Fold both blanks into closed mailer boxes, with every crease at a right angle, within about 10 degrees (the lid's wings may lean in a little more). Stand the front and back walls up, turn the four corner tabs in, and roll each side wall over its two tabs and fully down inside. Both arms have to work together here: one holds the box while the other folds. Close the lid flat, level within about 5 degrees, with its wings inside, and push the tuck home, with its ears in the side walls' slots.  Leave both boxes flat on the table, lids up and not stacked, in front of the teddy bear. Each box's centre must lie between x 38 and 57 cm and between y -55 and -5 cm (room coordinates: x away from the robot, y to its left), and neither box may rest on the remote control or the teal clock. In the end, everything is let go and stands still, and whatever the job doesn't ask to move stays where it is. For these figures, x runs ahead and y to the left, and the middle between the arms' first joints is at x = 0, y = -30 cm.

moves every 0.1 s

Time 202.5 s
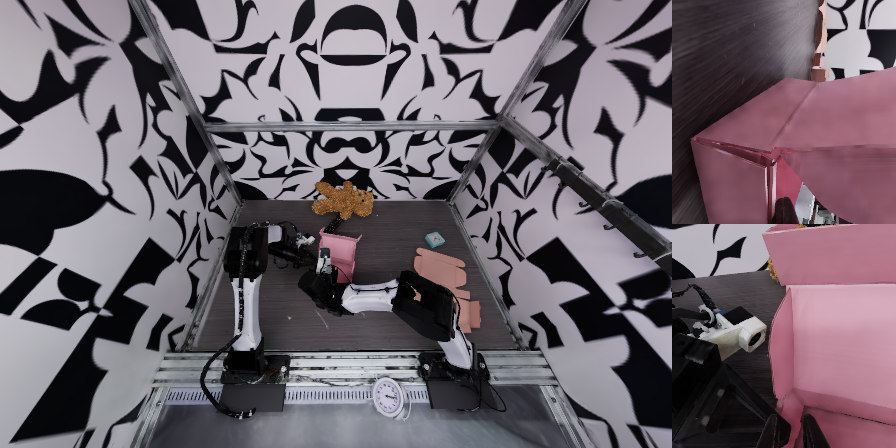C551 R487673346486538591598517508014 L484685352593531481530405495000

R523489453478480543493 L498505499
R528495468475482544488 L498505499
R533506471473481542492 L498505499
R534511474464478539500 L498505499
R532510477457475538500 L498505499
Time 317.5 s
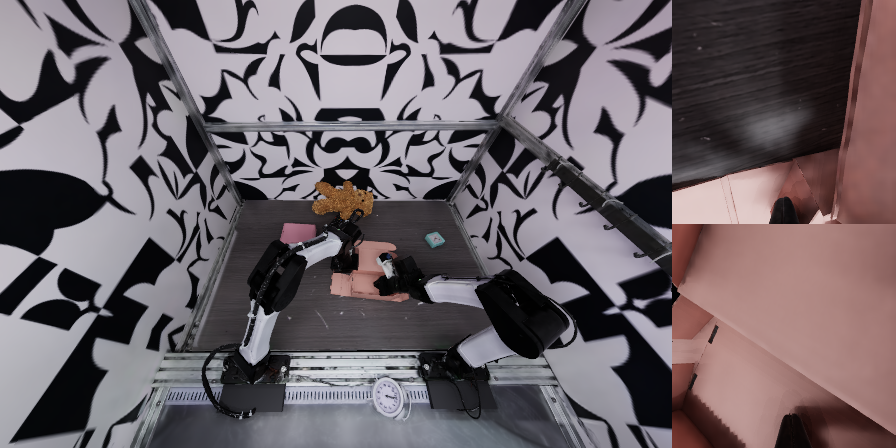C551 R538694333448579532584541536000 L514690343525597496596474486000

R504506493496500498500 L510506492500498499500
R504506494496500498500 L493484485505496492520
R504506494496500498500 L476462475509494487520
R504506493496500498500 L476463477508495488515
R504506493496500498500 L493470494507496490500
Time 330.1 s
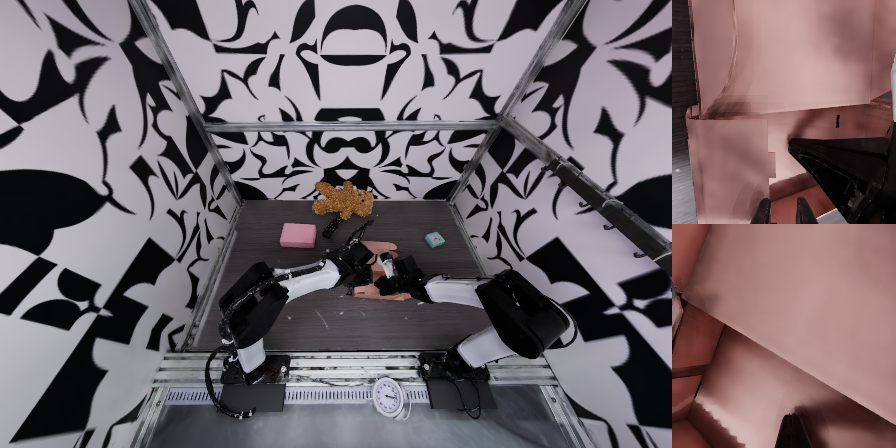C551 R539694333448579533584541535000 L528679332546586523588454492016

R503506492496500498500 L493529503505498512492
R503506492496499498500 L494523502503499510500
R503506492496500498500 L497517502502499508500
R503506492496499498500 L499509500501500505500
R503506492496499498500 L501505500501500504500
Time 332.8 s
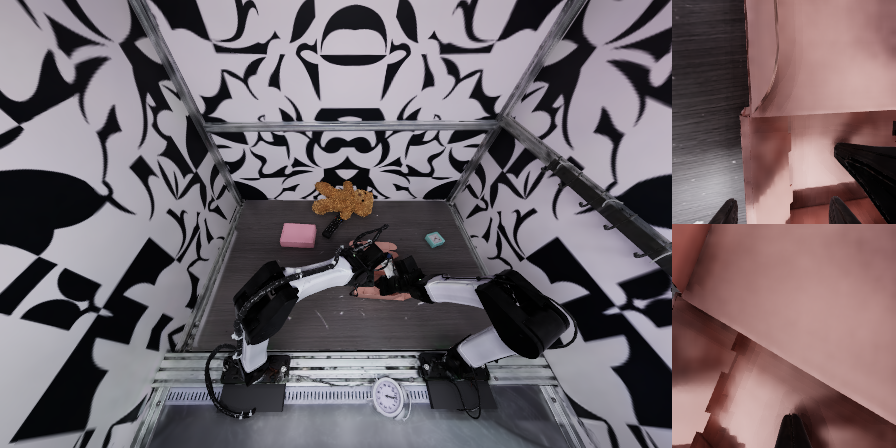C551 R539694333448579533584541535000 L523680333519594529598483490053

R503506492496499498500 L490515501502498505500
R503506492496500498500 L493518501502498505495
R503506492496500498500 L494523500501498505495
R503506492496499498500 L496522498500498506486
R503506492496499498500 L498517496499498506489
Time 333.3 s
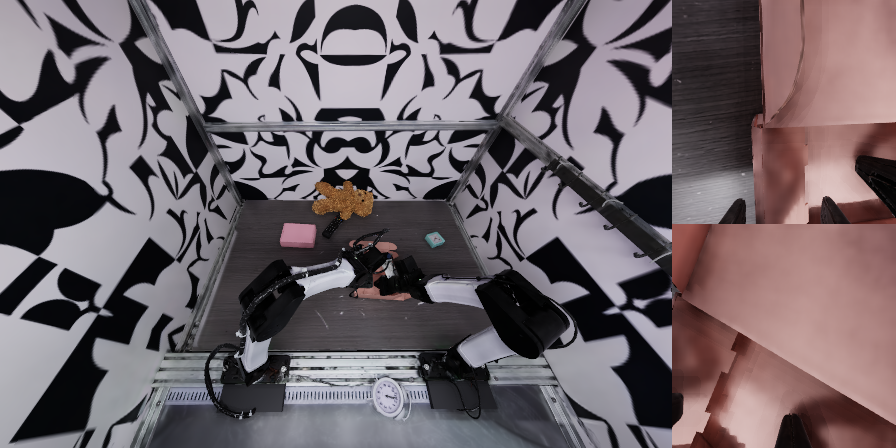C551 R539694333448579533584541535000 L522685334514594531599489490042

R503506492496499498500 L500511496500499505488
R503506492496499498500 L502505499501499504493
R503506492496500498500 L500503501501498504490
R503506492496500498500 L499505502501498502493
R503506492496500498500 L499509502501498502492
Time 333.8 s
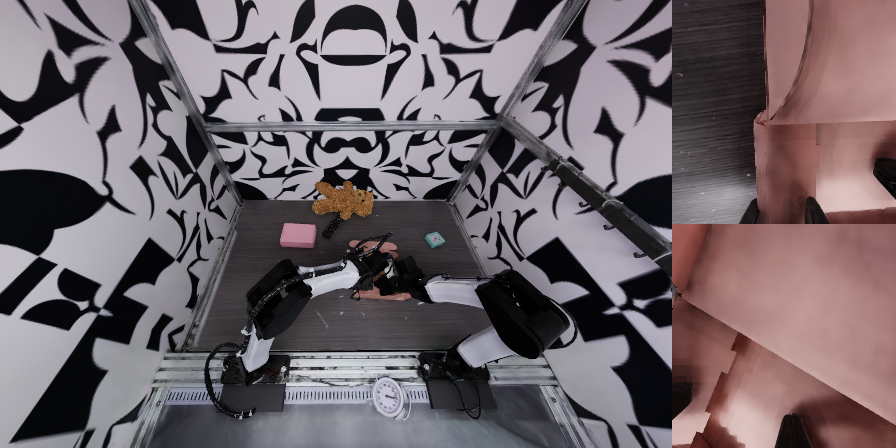C551 R539694333448579533584541535000 L521688333507595531599496490026

R503506492496499498500 L500513501
R505501491493498497500 L500515501501499501493
R507497489490497495500 L500516500501499501495
R511480486487498496500 L499515499500499501491
R515464483487499498500 L498515497499499500493
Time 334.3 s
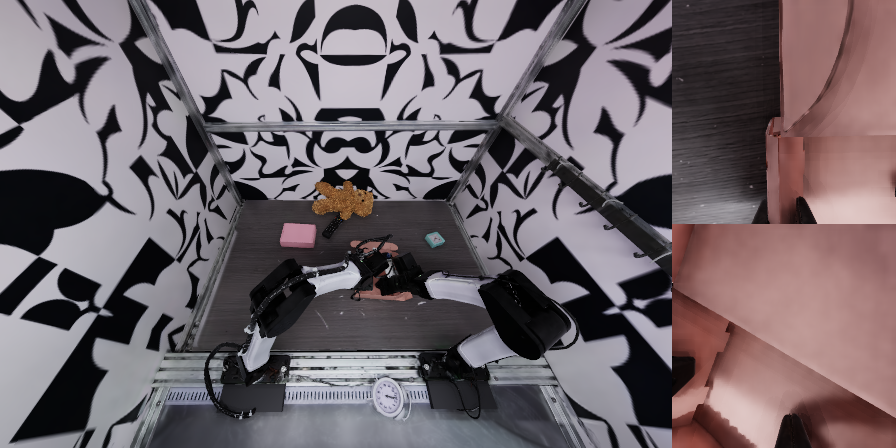C551 R541694330453585525586539532000 L521690334505594533600498490014

R529447484485510505500 L497512497499499500491
R535432492485520513500 L495511496499499500494
R548438516488526515540 L495510495
R556452533490527514540 L494510494
R536469529495517511526 L494510494
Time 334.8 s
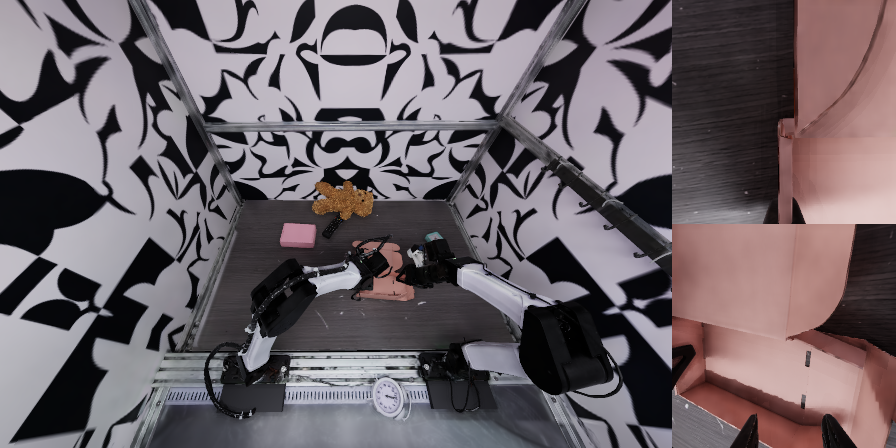C551 R564680332456587522588547494038 L521691335506594533599497490005

R511477517500506509500 L494510494
R491479507504497508500 L494510494498499502507
R489478510507496507500 L494510494
R490478514508497506500 L494510494
R490478516509497506500 L494510494
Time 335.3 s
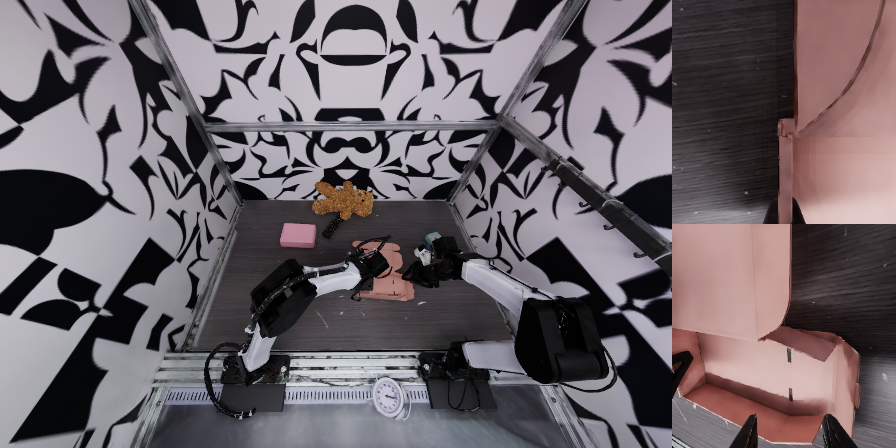C551 R566679332453586520586549488039 L521691335506594534599497490005

R492480515509498505500 L494510495
R494485511507498503500 L494510494
R497490507505499502500 L494510494
R498493506504499501500 L494510495497499501500
R500496504 L494510495
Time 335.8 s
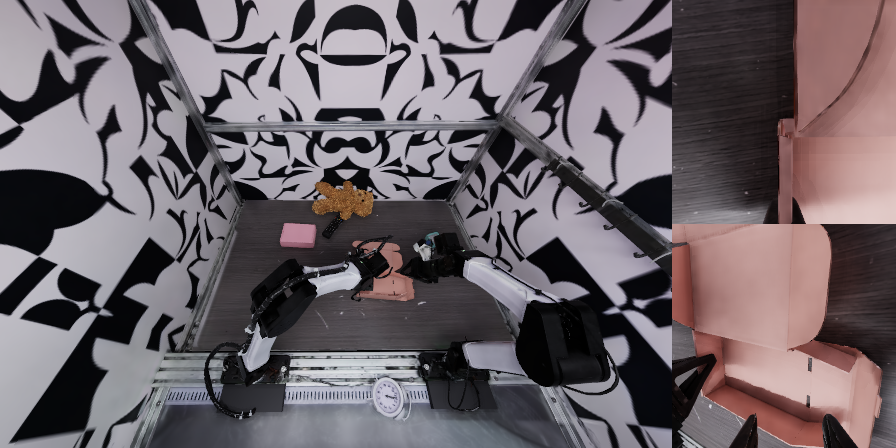C551 R564675335449583523584553493039 L521691335506594534599497490005

R500499502 L494510494497499501500
L494510494497500501500
L494510494497500501500
L494510494497499501500
L494510494497499502500
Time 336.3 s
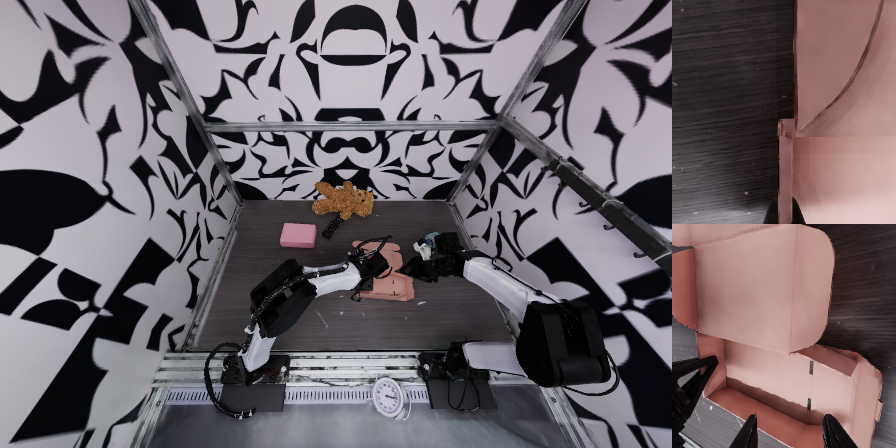C551 R564674335449583524584554494039 L521691335506594534599497490005

L494510495497499502500
R501500507500503499500 L493505506498502501500
R501500515500506499500 L493499518500505500500
R494500528500506499500 L487500530499505500500
R488503537499505499500 L481500540499504499500
R483506541498504499500 L477500546
R483507541498504499500 L478501546
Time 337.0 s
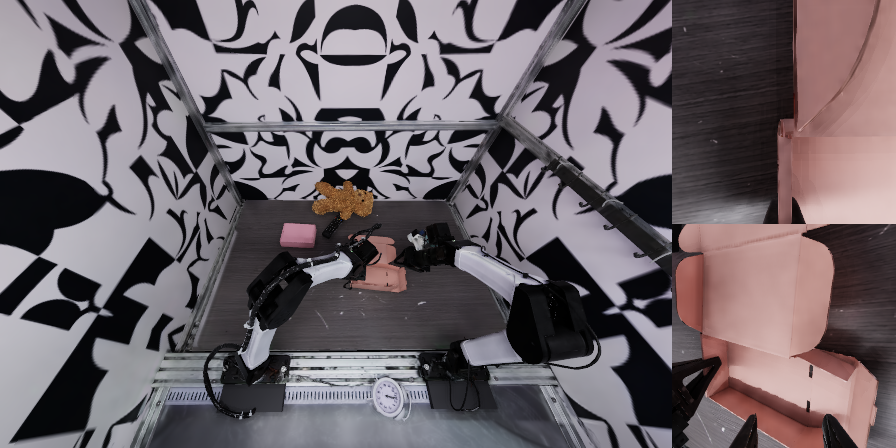C551 R560673345449582526584554493039 L516691344507594534599497487005

R485506536498504498500 L482500540500501499500
R487506533498503498500 L485500536500500499500
R494507520498503498500 L491500523
R500508510498503498500 L496500514
R504509502497503498500 L499504506
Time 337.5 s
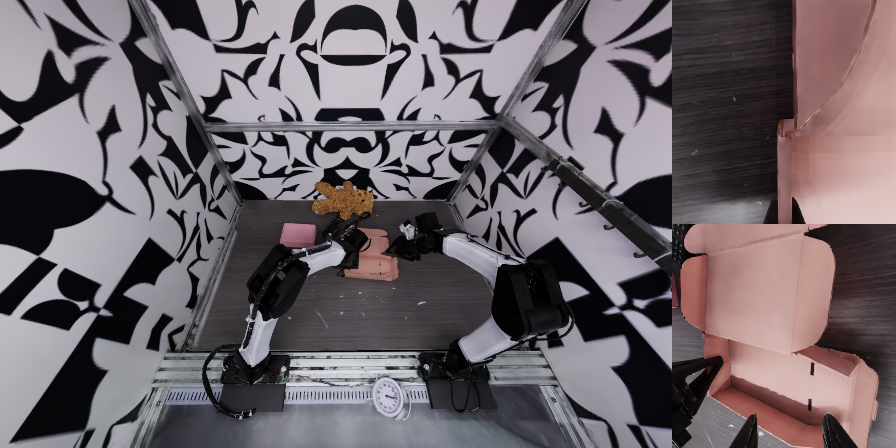C551 R554672356449582527584554494039 L510691355507594534599496488005

R504509501497503498500 L500508504
R504509501497502498500 L500507504
R504509501497502498500 L500507504
R503508501498502498500 L500507504
R502505501 L500507504
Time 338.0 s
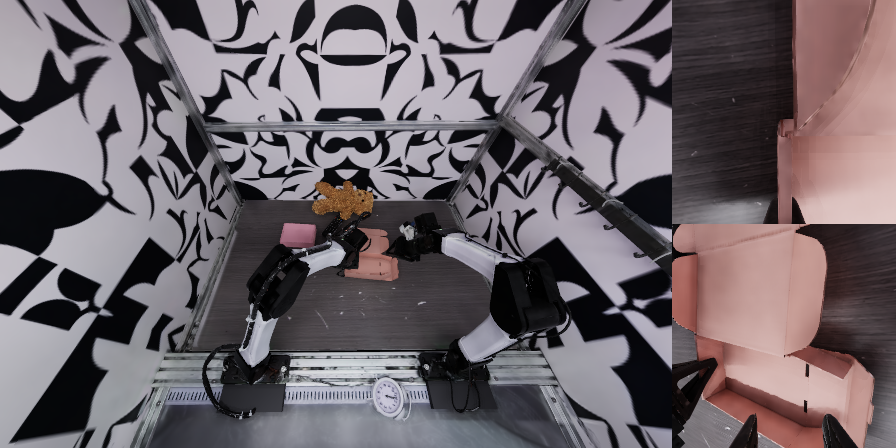C551 R554674356450583526584553491039 L510691356508594534599497488005

R502502501 L500507504
L500507504
L500507504
L500507504
R499495522504499518515 L500507504
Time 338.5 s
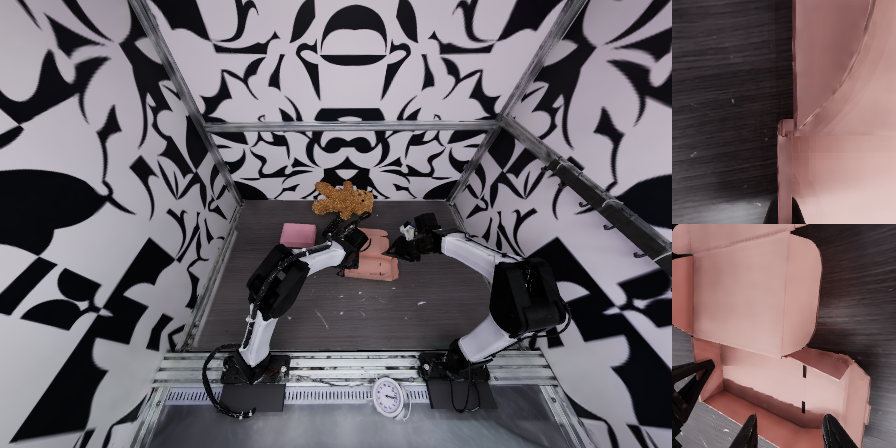C551 R555674356450583526584554491042 L510691356508594534599497487005

R499489543508498536515 L500507504
R507492559510499544522 L500507503
R511491563512500545515 L500507504
R500504542511499531508 L500507503
R491517522508498518500 L500507504
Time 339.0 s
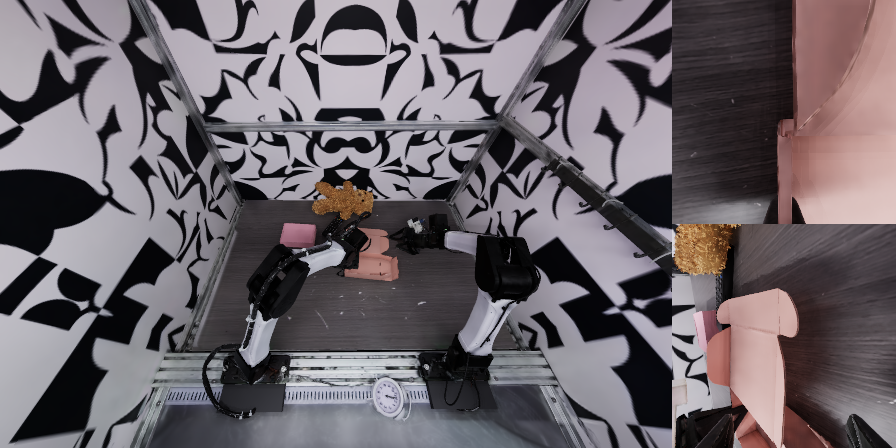C551 R562681375426558535557581488067 L510691356508594534599497487005

R478513508506497509500 L500507504
R470508500503497506500 L500507504
R464503496501496505500 L500507503
R464500496501497505500 L500507504
R482501495500498506500 L500507504
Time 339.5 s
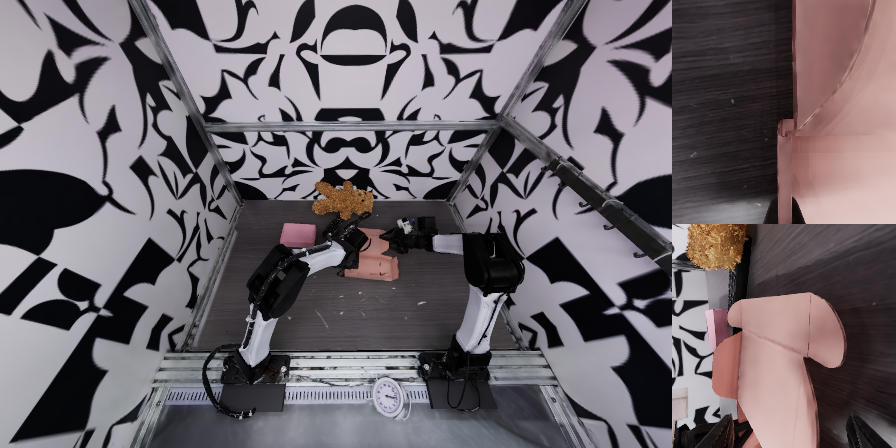C551 R550684378421550535552585494067 L510691356508594534599497487005

R501501493499500507500 L500507504
R507502493499500506460 L500507503
R507501493499500505460 L500507503
R501500493500498504460 L499507503
R498501492500497503471 L500507503
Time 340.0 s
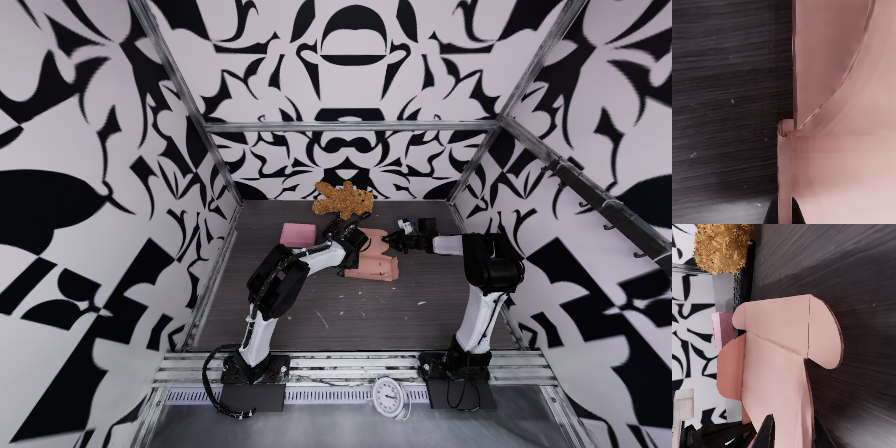C551 R552684378420548536549587493020 L510691356508594534599496487005

R498502491499498503480 L499507504
R498502491499498503500 L500507503
R497502491499497503500 L500507503
R497501492499497502500 L500507503
R497502492498497502500 L500507503
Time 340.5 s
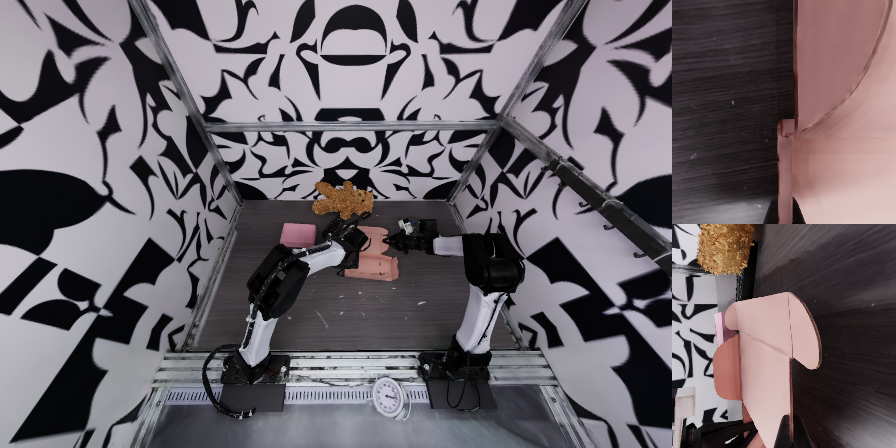C551 R552684378420546537548588494001 L510691356508594535599496487005

R504510486492498478500 L500507503
R511518480486499454500 L500507503
R511512482486500439500 L499507503
R512507483488500431500 L499507503
R513505482488500430500 L499507503
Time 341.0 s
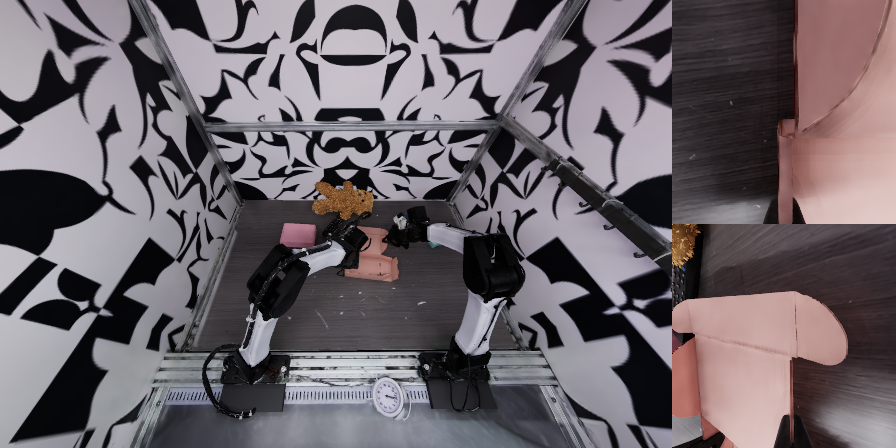C551 R551683378443576532577563488001 L511691356508594534599497487005

R513502482488501429500 L499507503
R502502488491500436500 L499507503
R492503494493499443500 L500507502
R495503493495500461500 L500507502
R499501491496501477500 L501507501
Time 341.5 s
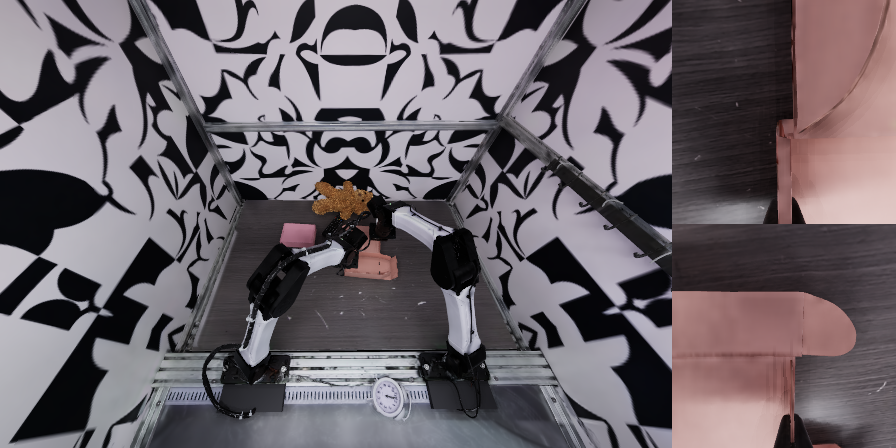C551 R547682379509596526599494490001 L510691356507594535599497488005

R502500489497502489500 L502506501
R502500490497502493500 L502506501
R501500490497501494500 L502506501
R501500491498501494500 L502506501
R500500493498500495500 L502506501
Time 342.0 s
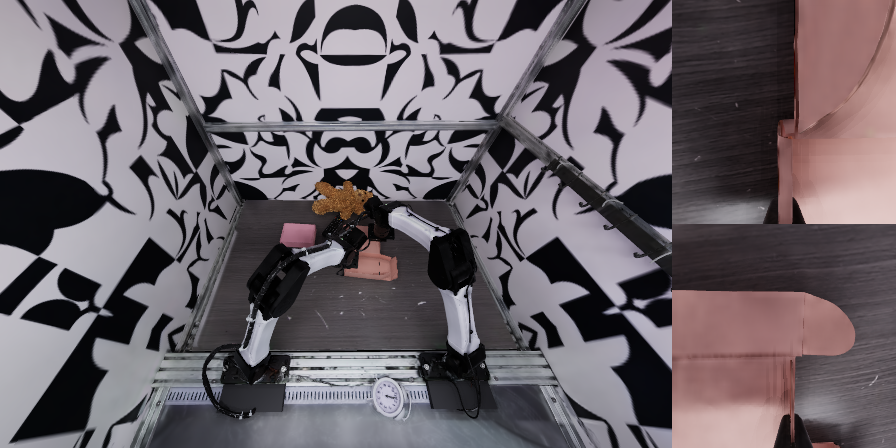C551 R548682378514596525599488488001 L510691356507594535599497487005

R500500493498500497500 L502506501
R500500494 L502506501
R500501495 L501506501
R499500495 L501506501
R499500495 L502506501
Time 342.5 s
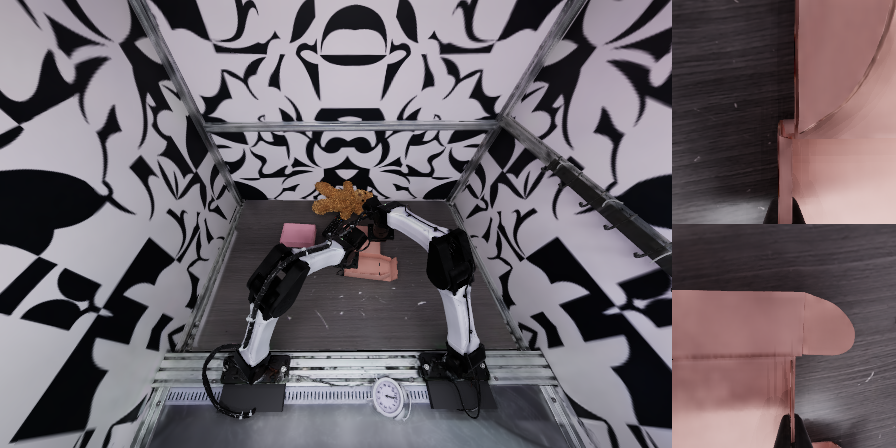C551 R548682378516595525598486487001 L510691356507594535599497486005

R499501496 L501506501
R499501496498499500520 L501506501
R499501496498499500520 L501506501
R500500499499499500514 L501506501
R505497514506502500500 L501506501
R509496520508503500500 L501506501
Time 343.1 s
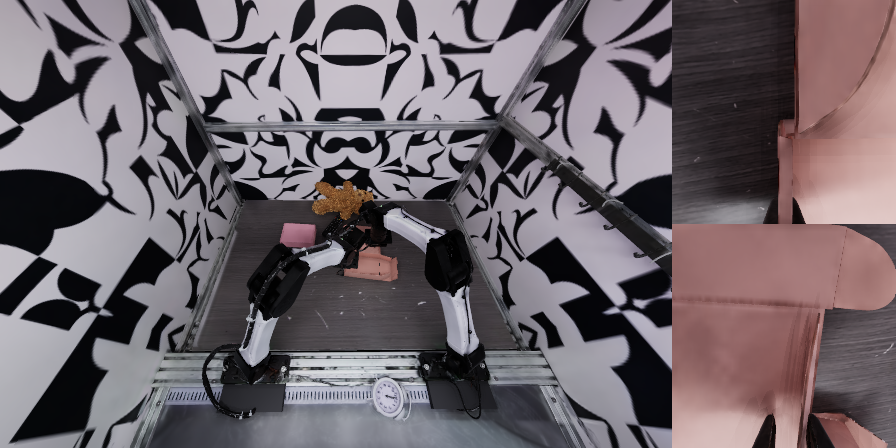C551 R544683371515598516599486494019 L510691356507594535599497486005

R509496520508504500500 L501506501
R500484520507502507514 L501506501
R490472517505500514514 L501506501
R488458514507498528514 L501506501
R490447511510498539507 L501506501
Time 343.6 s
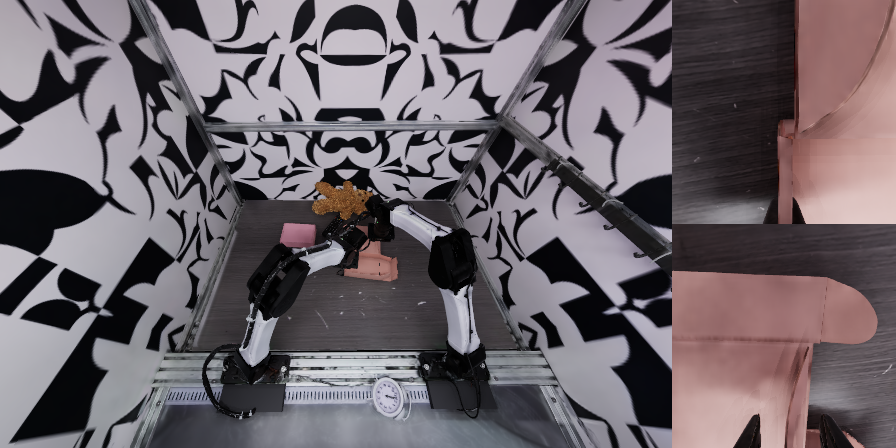C551 R546680376502598520599500490037 L510691356507594535599497486005

R503455490510499532484 L501506501
R510462475510500522481 L501506501
R505474466509498515469 L501506501
R500483463508497513479 L501506501
R494493464508498514493 L501506501
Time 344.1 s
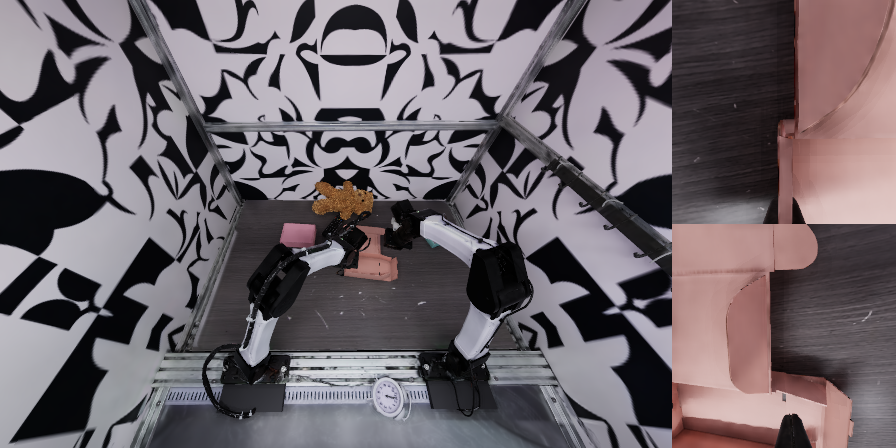C551 R554674362483596523597520487000 L510691356507594535599497486005

R489499463509499515500 L501506501
R488507457507499514500 L501506501
R489512451504499513500 L501506501
R487504470504499510500 L501506501
R486494490506499509500 L501506501
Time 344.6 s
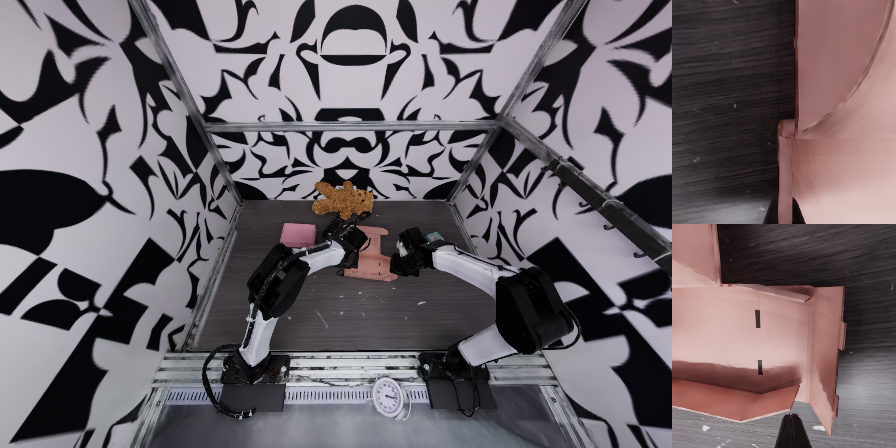C551 R555683341475595521595528487000 L510691356507594535599497486005

R486486508508500507500 L501506501
R488487508507500506500 L501506501
R490488504505499505500 L501506501
R491489502504499505500 L501506501
R492490501503499504500 L501506501
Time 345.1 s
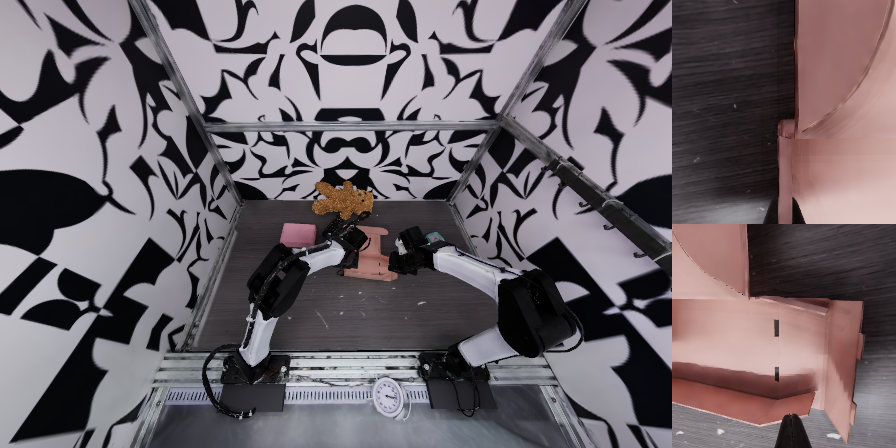C551 R553680343472592526594532488000 L510691356507594535599497486005

R495494500502500503500 L501506501
R497498500 L501506501
L501506501
L501506501
L501506501
R509515511497500488500 L501506501
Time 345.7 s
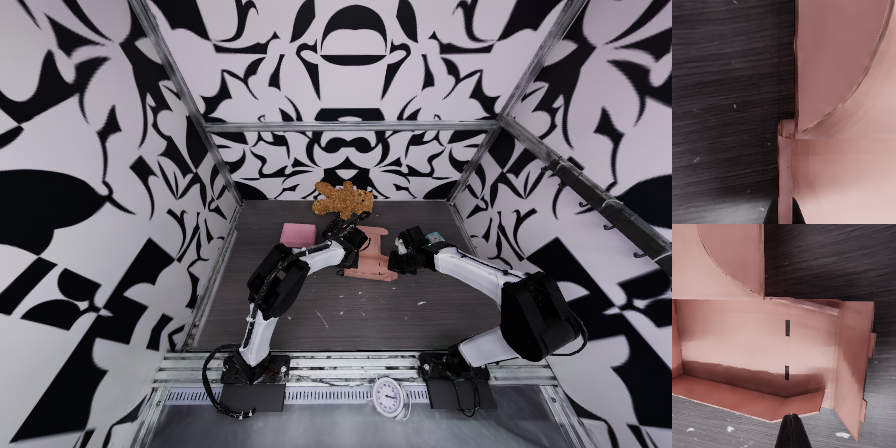C551 R552679343470591527593534489000 L510691356507594535599497486005

R517529521494500476500 L501506501
R518535522495500477500 L501506501
R518533515497499483500 L501506501
R522520502498498490500 L501506501
R524511500499498494500 L501506501
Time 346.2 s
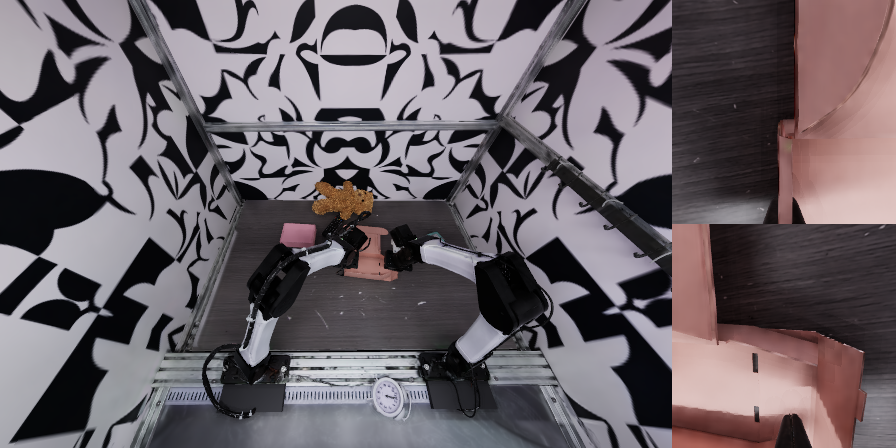C551 R555688349485596523598518489000 L510691356507594535599497486005

R527510495497499496500 L501506501
R528509493496501497500 L501506501
R516492476498502502500 L501506500
R505476459500504507500 L501506501
R484475452502503509500 L501506500
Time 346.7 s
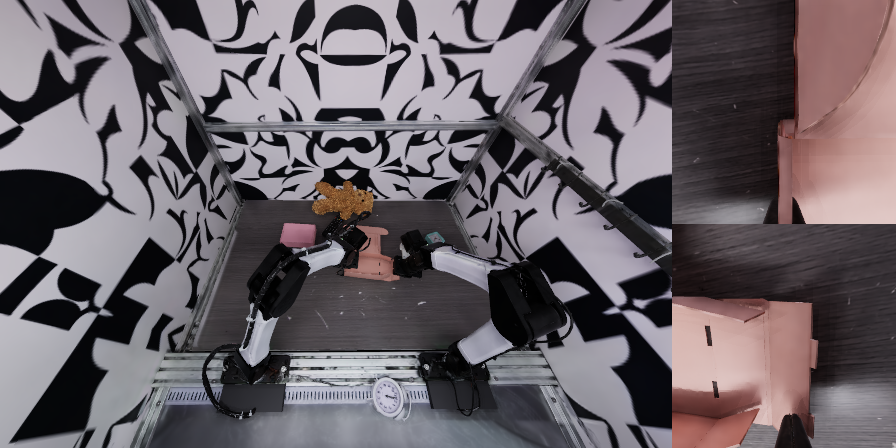C551 R561689342485597521597518486000 L510691356507594535599497486005

R467483456504503509500 L501506500
R459507473500500506500 L501506500
R463524489498499504500 L501506500
R485525508498500501500 L501506500
R503523514498500499500 L501506500
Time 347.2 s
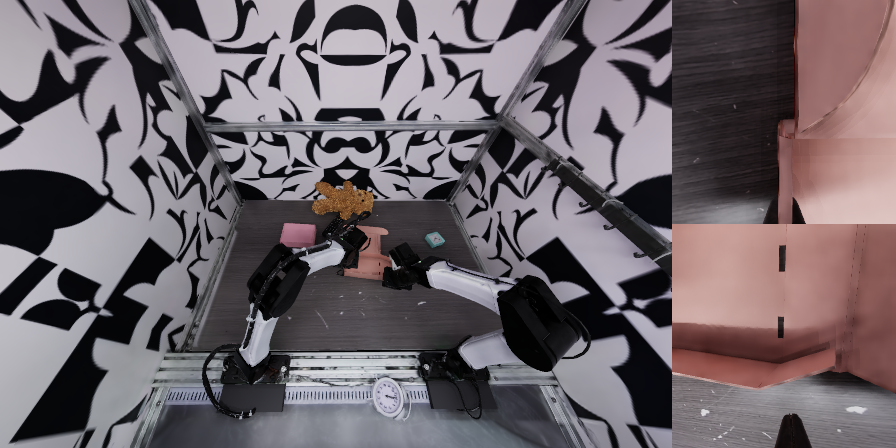C551 R548688331475594523596527490000 L510691356508593535599497486005

R511514519 L501506500
R512508525499501498500 L501506500
R504504528 L501506500
R497501530500500499500 L501506500
R492500525 L501506500
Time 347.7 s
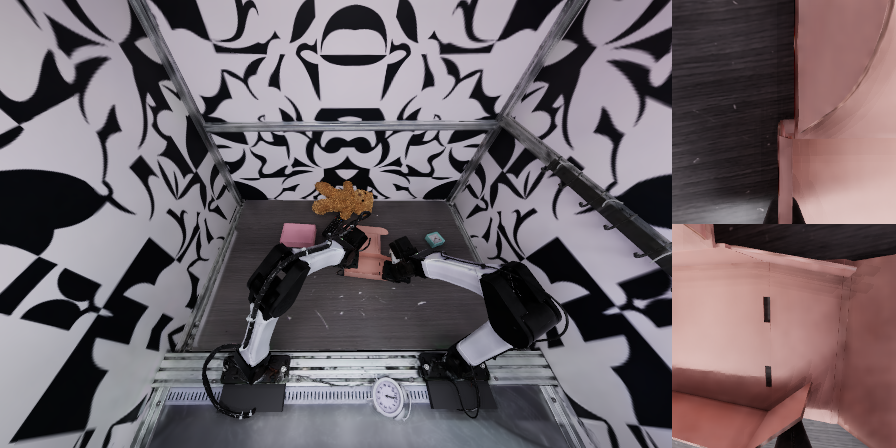C551 R549691340476594523596527488000 L510691356508593535599497486005

R491501519 L501506500
R492502513 L501506500
R493503508 L501506500
R498505500496500497500 L501506500
R502507494494500496500 L501506500
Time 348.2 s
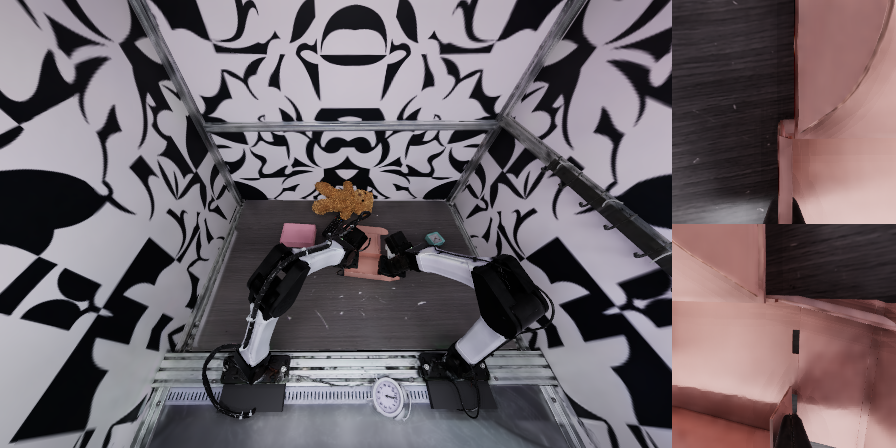C551 R546690344475594523595528488000 L510691356508593535599497486005

R506486496496500497500 L501506500
R507464501499501498500 L501506500
R505465503 L501506500
R504472504 L501506500
R505489500 L501506500
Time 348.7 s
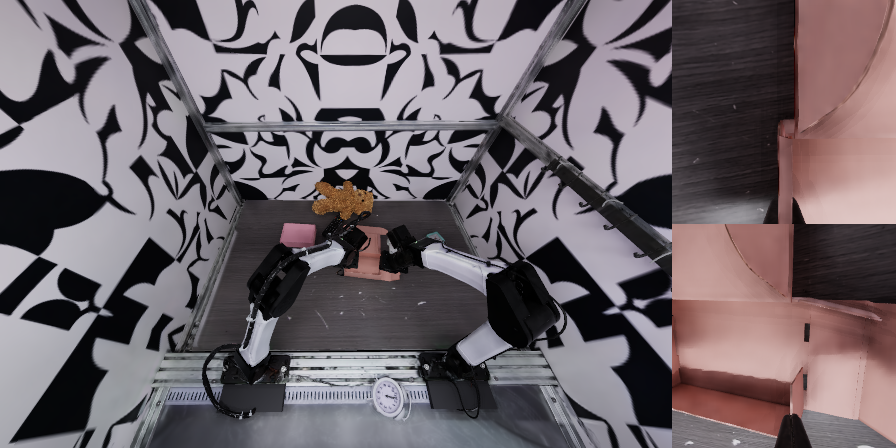C551 R546682344475594524595528489000 L510691356508593535599497486005

R507500497497500497500 L501506500
R506500499498500497500 L501506500
R505499501 L501506500
R504499502 L501506500
R503499503 L501506500
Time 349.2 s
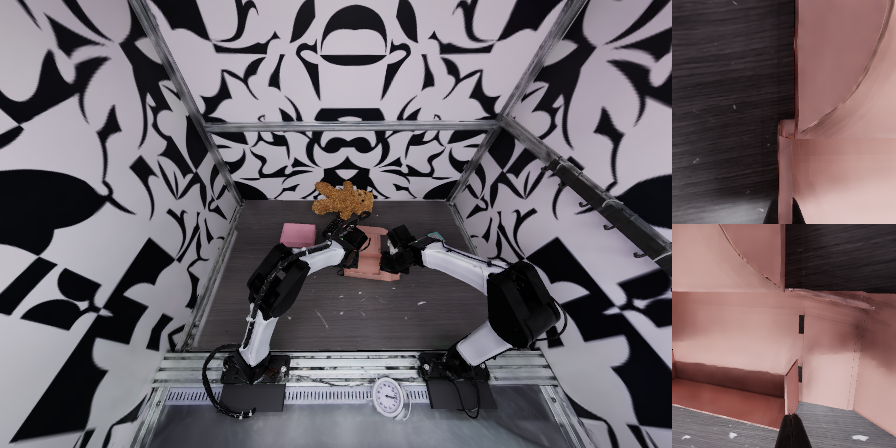C551 R547681343476595522596527488000 L510691357508593535599497486005

R503501502 L501506500
R502502501 L501506500
R501502501 L501506500
L501506500
L501506500
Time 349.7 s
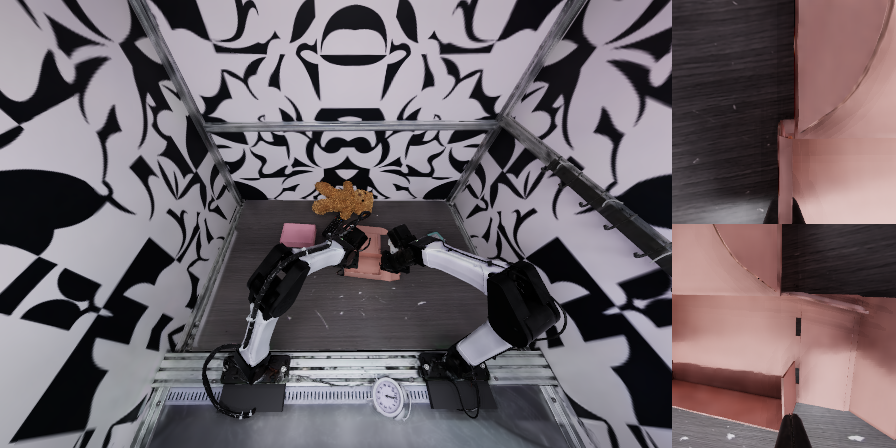C551 R547681344477595522596526488000 L510691357508593535599497486005

L501506500
L501506500
R504501508493497501500 L501506500
R508502516487494501500 L501506500
R511501528484494501500 L501506500
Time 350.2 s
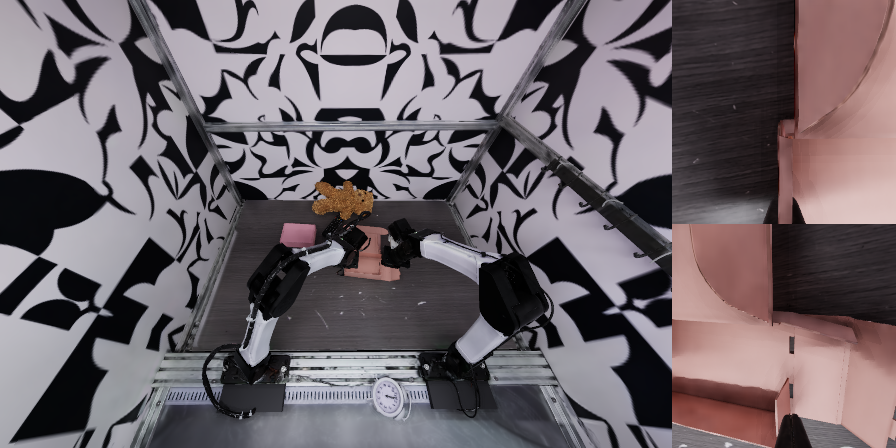C551 R550682350478596517596524488000 L510691357508593535599497486005

R512501527482493502500 L501506500
R510500528484494503500 L501506500
R509500530485495503500 L501506500
R501503523491497503500 L501506500
R493507516495498503500 L501506500
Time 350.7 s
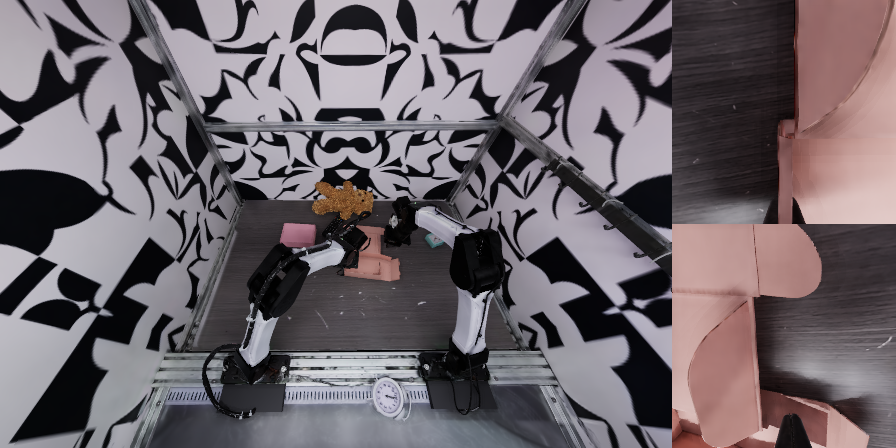C551 R554682370476597507596524487000 L510691357508593535599497486005

R491514500496498503500 L501506500
R491519497497498503500 L501506500
R492522495498498503500 L501506500
R493524493499498503500 L500506500
R498523485498499502500 L501506500
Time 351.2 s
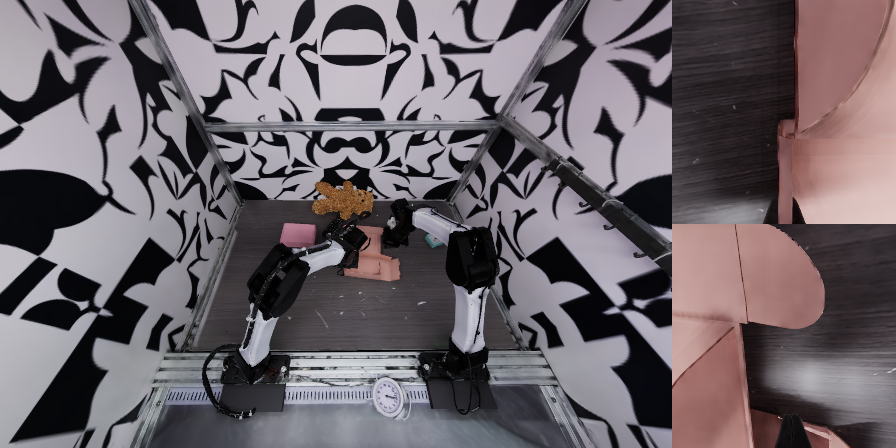C551 R554687371476597506596525488000 L510691357508593535599497486005

R501521479497499502500 L501506500
R500512474498500502500 L501506500
R497502471 L501506500
R491492473501500503500 L501506500
R486486475502501503500 L501506500
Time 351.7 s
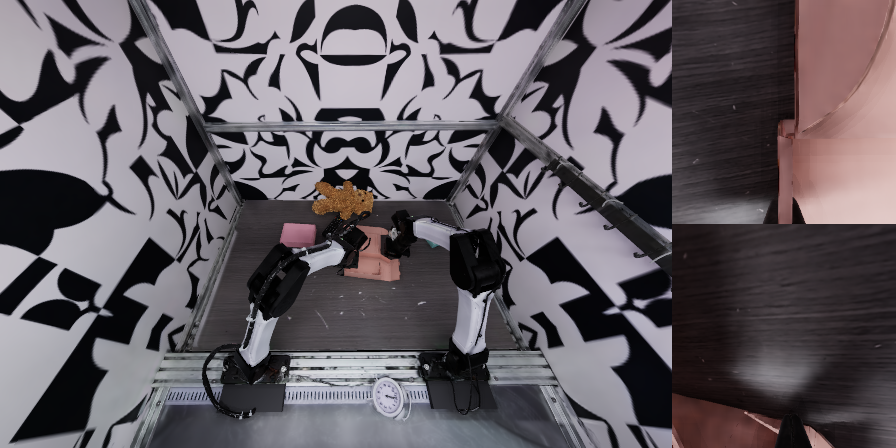C551 R556694361477597502596524487000 L510691357508593535599497486005

R481490478 L500506500
R481493480500500503500 L500506500
R482493489501500504500 L501506500
R483491495502500505500 L501506500
R497468484509503509520 L501506500
